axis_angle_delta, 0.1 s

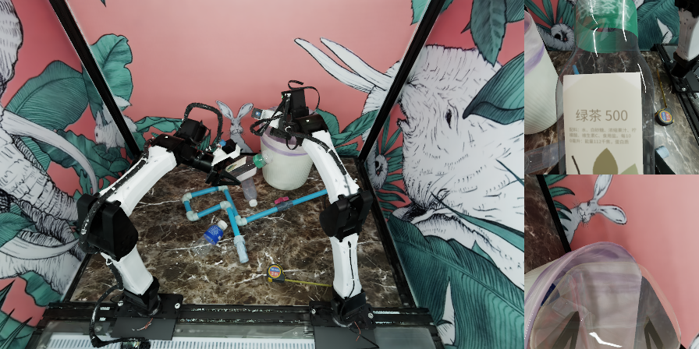R 536 -83 356, 81 26 -53, 59 -26 77, 57. L 321 44 299, -1 -87 -49, -100 -1 3, 51. Camera -175 -42 882, 65 1 -76, 4 -100 2

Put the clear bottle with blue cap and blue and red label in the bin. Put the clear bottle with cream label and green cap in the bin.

right position: 4.7 -1.3 0.9; rotation: 0.91 0.06 -0.40 26.1; gripper: 3.6
left position: -3.6 -3.2 3.2; rotation: -0.69 0.03 -0.72 12.5; gripper: 3.6
